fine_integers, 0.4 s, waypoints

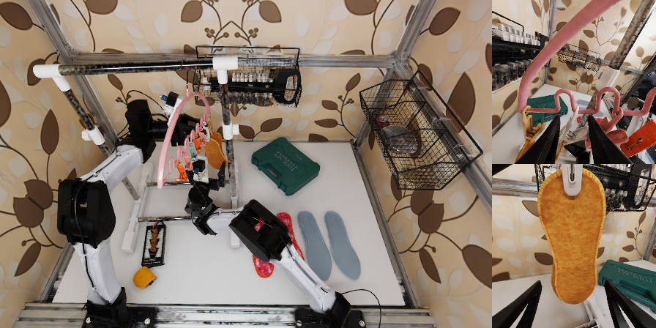R 466 68 181, 97 -22 14, -22 -97 0, 87. L 464 78 344, 5 -100 0, -96 -5 27, 40. Camera -120 -65 887, 64 1 -77, 1 -100 0
46590,6834,18138,19490,-2241,22338,8738,46410,7836,34429,13582,-9797,10430,4045

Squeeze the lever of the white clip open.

47828,6819,17641,19558,-2009,22286,8772,45759,6996,34166,12914,-11098,11651,4016
